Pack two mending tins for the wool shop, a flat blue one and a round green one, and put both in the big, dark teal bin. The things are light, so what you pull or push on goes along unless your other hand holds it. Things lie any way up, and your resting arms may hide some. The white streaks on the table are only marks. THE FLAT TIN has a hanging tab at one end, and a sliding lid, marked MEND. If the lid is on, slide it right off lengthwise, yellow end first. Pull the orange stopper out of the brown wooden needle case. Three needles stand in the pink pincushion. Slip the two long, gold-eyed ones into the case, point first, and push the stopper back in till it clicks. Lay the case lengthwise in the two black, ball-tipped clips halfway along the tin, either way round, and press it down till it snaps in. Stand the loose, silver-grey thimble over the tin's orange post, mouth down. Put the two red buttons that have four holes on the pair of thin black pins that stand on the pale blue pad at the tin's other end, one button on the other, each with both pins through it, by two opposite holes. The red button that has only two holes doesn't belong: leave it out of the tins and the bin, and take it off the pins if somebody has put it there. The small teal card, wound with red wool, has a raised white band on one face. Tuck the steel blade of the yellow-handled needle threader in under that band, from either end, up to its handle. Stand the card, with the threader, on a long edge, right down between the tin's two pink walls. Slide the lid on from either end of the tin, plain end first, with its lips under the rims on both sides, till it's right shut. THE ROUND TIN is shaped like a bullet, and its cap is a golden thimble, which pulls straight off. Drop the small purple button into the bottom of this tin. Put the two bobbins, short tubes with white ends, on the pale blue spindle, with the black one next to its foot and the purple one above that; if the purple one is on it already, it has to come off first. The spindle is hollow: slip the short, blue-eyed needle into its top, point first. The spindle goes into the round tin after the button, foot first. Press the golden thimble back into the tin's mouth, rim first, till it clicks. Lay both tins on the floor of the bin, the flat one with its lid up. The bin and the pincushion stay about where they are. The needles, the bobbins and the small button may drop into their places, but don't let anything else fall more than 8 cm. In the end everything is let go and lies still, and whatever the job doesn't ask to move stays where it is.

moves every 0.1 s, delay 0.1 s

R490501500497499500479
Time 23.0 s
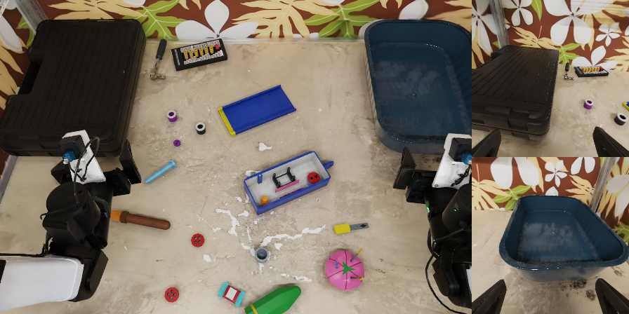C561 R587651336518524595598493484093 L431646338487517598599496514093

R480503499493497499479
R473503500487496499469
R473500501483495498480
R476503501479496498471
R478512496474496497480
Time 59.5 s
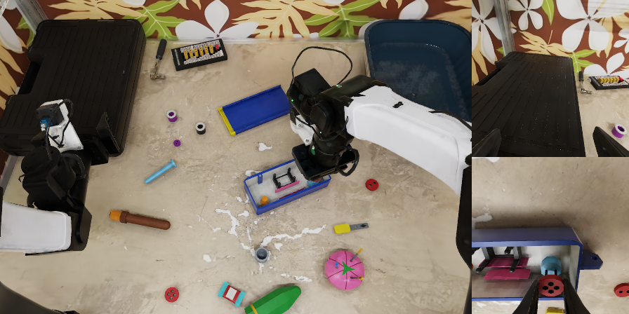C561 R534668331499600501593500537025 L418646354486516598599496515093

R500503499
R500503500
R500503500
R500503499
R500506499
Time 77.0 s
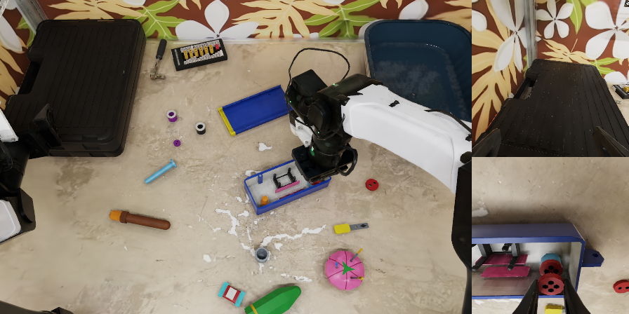C561 R535668330502600498593499538025 L392639354486517597599495515093

R500503500
R501503500
R501503500
R500503501
R500503500
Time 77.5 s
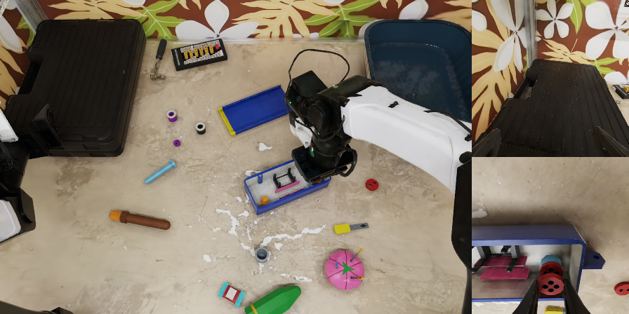C561 R535668331502600499593499538025 L392639354486517597599495515093

R501503500
R501506500
R501508500
R501507500
R501506499
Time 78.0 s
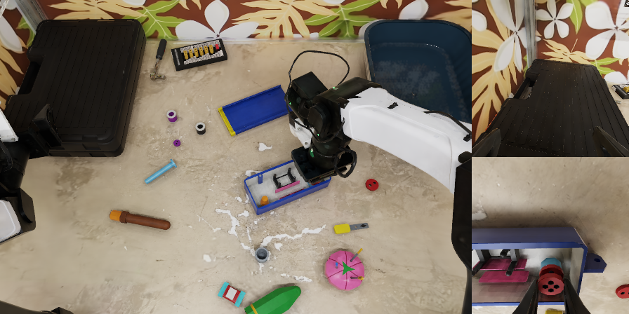C561 R535669331501600499593499538025 L392639354486517597599495515093

R501505499
R501505499
R501504500
R501504499
R501504500
R501504500
R501504500
R501504500
R501503499
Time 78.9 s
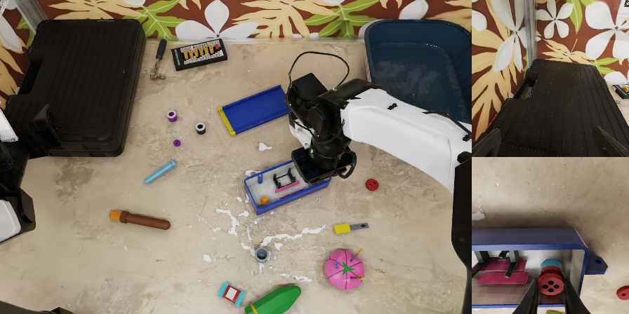C561 R535670331501600499593499538025 L392639354486517597599495515093

R501502500
hold
hold
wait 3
R500499500500500500514
R500499500500500500505
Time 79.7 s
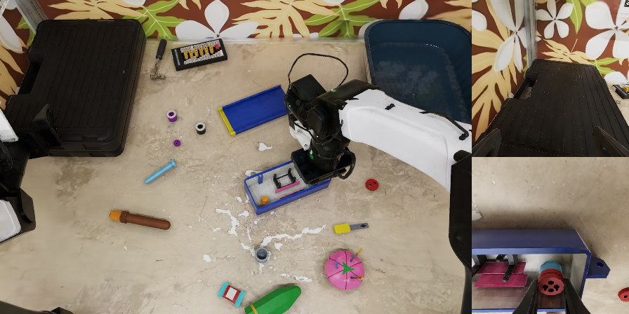C561 R535671330502600498593499538029 L392639354486517597599495515093

hold
hold
hold
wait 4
R500489500
R500479500
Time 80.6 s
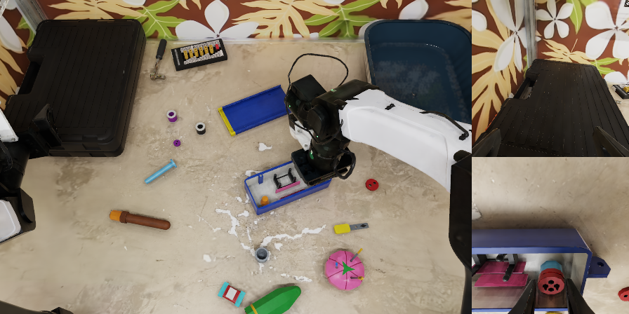C561 R535670330502600498593499538030 L392639354486517597599495515093

R499468499
R500461497
R493467483505501502507
R486474470509501504507
R481480462511502505500
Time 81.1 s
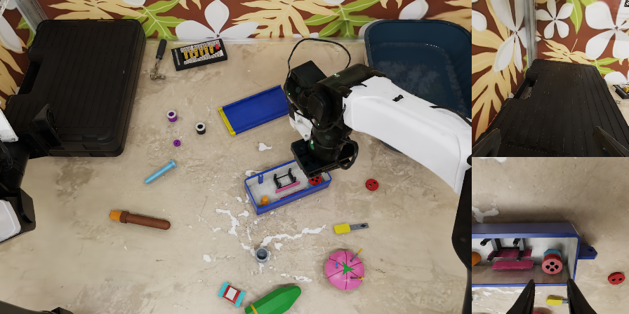C561 R532661325501600500592499539036 L392639354486517597599495515093

R476486465515503507505
R475491471517505508505
R475494472519506508500
R480493485517505508500
R479493486517506509500
